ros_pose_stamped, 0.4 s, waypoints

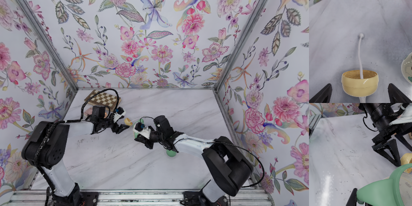R 265 28 110, 14 88 -46, 98 -18 -4, 10. L 407 123 51, 42 -72 -56, -86 -50 0, 80. Camera -62 -63 798, 64 0 -77, 0 -100 0
right_pose: {position: {x: 0.2649, y: 0.0280, z: 0.1100}, orientation: {x: -0.662, y: -0.541, z: -0.387, w: 0.345}}
right_gripper: {position: 0.0104}
left_pose: {position: {x: 0.4068, y: 0.1229, z: 0.0506}, orientation: {x: 0.766, y: -0.439, z: 0.406, w: 0.236}}
left_gripper: {position: 0.0799}

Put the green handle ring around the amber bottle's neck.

right_pose: {position: {x: 0.2694, y: 0.0344, z: 0.0901}, orientation: {x: -0.667, y: -0.537, z: -0.392, w: 0.336}}
right_gripper: {position: 0.0000}
left_pose: {position: {x: 0.4188, y: 0.1057, z: 0.0291}, orientation: {x: 0.768, y: -0.433, z: 0.410, w: 0.235}}
